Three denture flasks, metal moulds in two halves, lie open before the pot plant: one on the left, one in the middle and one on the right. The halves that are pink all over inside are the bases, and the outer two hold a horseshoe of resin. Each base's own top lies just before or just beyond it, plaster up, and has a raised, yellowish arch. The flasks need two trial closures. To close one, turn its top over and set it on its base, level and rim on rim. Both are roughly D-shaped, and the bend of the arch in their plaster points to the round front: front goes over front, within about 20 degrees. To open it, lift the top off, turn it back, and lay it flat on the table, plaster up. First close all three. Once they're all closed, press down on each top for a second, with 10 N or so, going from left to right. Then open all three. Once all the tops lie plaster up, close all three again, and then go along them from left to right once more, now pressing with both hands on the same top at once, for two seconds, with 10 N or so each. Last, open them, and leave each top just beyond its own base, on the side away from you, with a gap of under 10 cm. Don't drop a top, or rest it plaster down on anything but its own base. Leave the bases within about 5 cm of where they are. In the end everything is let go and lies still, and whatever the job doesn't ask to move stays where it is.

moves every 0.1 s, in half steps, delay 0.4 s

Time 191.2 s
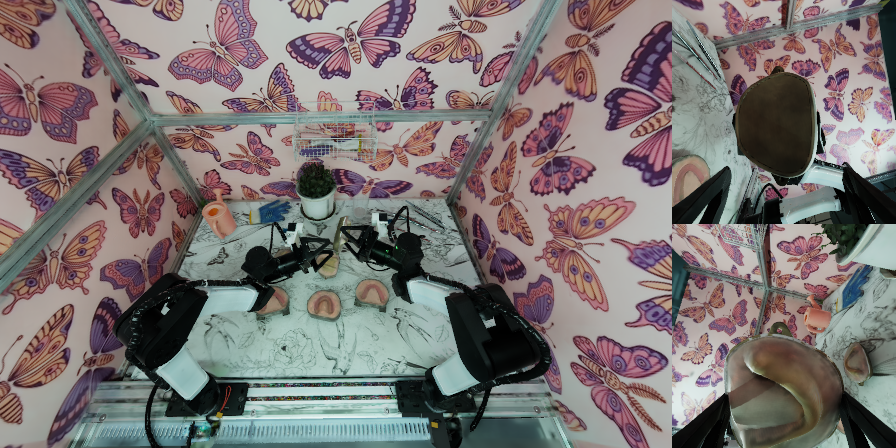C552 R506644353412497548508597521089 L498645343592486536494403476095

R501504504
R501504504
R500504502
R500504502
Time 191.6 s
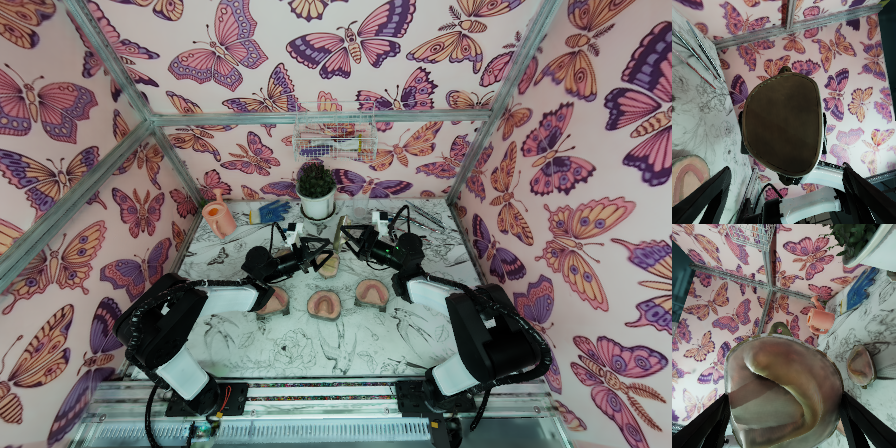C552 R506643353412495548507597523089 L498645343592486536494403476095

R500504502
R500504502
R500504502
R499504502
R498504500
R499504502
L510500498
L519500495
L526500498
L528502503
L517504520
L510508531499496504500
L505512528497496505500
L502514524495496505500
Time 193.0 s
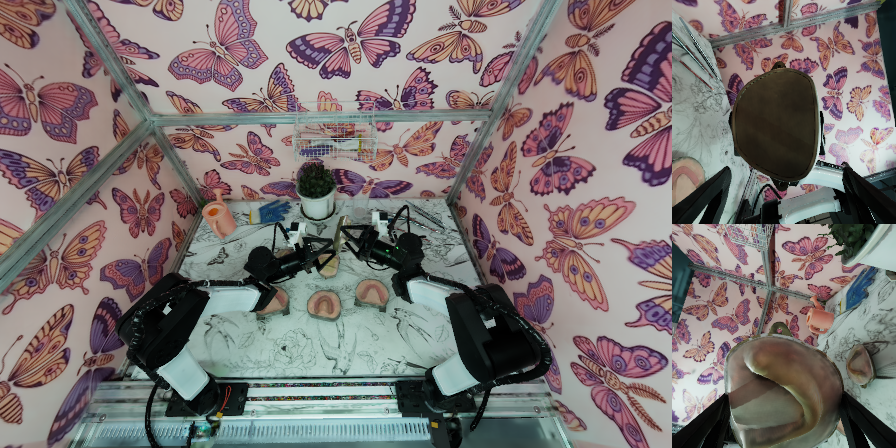C552 R506643353412495548507597523089 L500644343592484535493403475095

L500510525
L501508527
L498508525
L498506523
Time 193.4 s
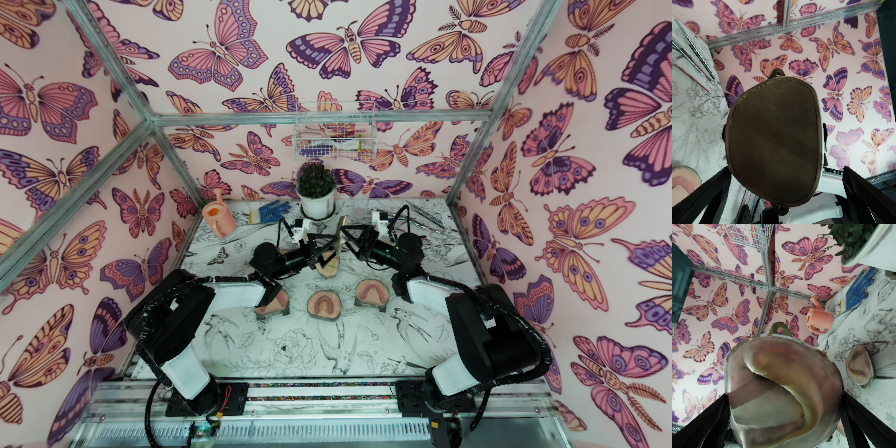C552 R506643353412495548507597523089 L503643346592484535493404474095

L500506523
L500506523
L501506518
L499506511
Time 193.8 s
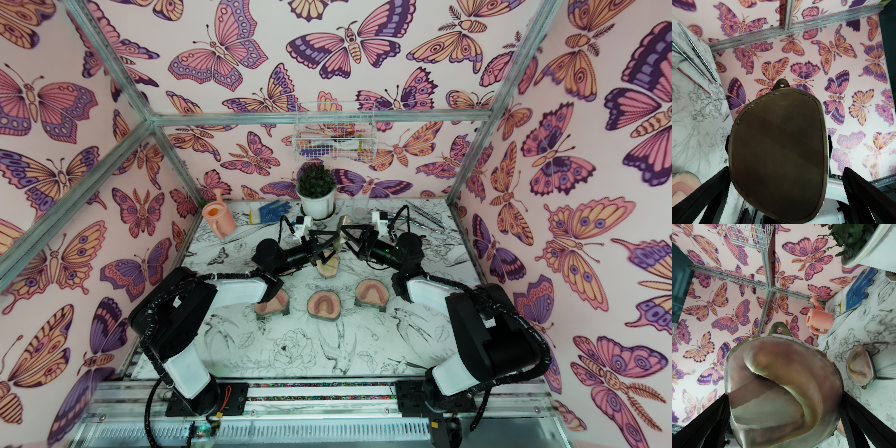C552 R506643353412495548507597523089 L503643348592485536494403475095

L498508507
L497508505
L497508505
L497508503
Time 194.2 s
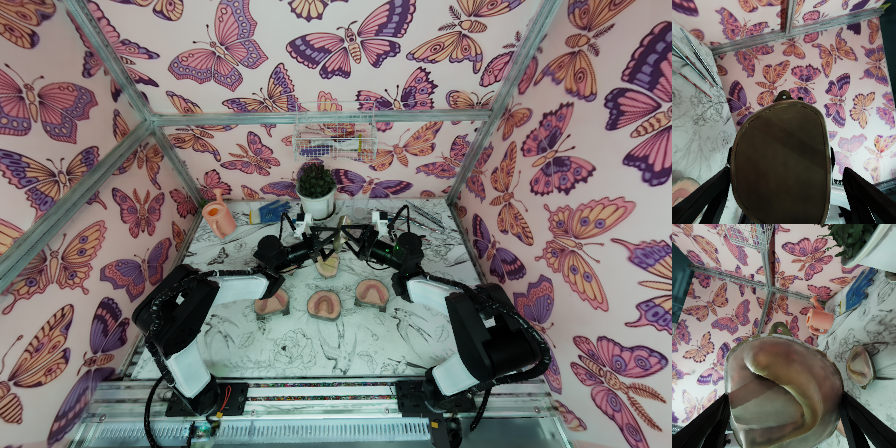C552 R506643354413495548507597523089 L504643351592485537494403475095

L497508503
L499508502
L500506500
L502504500
hold
